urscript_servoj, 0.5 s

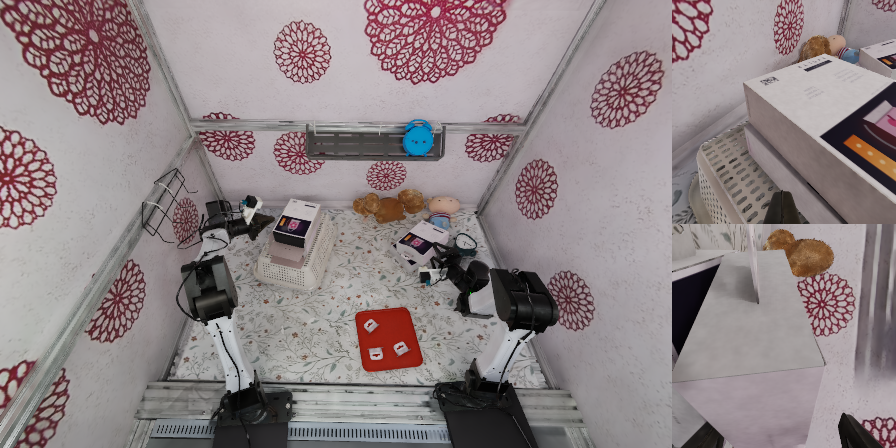R joints -11 109 28 70 -31 -95, 428 -294 113, 92 35 -15, 13 7 99, 68. L joints 15 130 104 -20 68 43, 550 289 188, 48 -83 -27, -86 -50 2, 0. Camera -119 87 937, 65 -3 -76, -5 -100 0
servoj([-0.1879, 1.9056, 0.4929, 1.2218, -0.5354, -1.6651]) # right
rq_move(66) # right
servoj([0.2597, 2.2639, 1.8118, -0.3575, 1.1849, 0.7419]) # left
rq_move(255) # left

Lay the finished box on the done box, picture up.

servoj([-0.1629, 1.9238, 0.5495, 1.1665, -0.4987, -1.6578]) # right
rq_move(65) # right
